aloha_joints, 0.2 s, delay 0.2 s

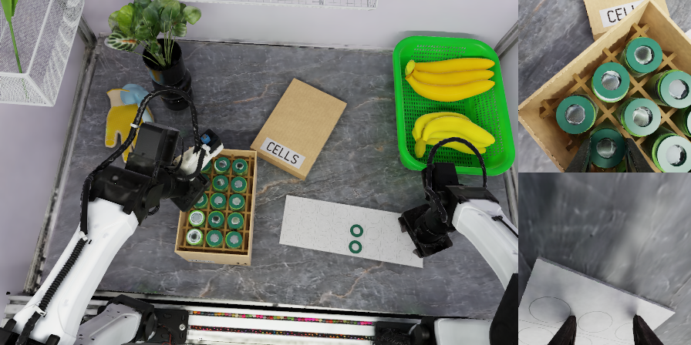R joints 2 90 47 -54 -1 67, 217 -297 18, -9 1 -100, -91 -41 8, 49. L joints -15 74 62 -50 13 24, 288 187 162, 35 -33 -87, -67 -74 1, 30. Camera 43 53 901, 34 2 -94, 6 -100 0
[-0.261, 1.290, 1.074, -0.876, 0.233, 0.421, 0.32, 0.036, 1.571, 0.829, -0.936, -0.010, 1.174, 0.54]

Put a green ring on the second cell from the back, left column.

[-0.260, 1.275, 1.083, -0.843, 0.250, 0.421, 0.49, 0.038, 1.576, 0.823, -0.940, -0.009, 1.179, 0.55]
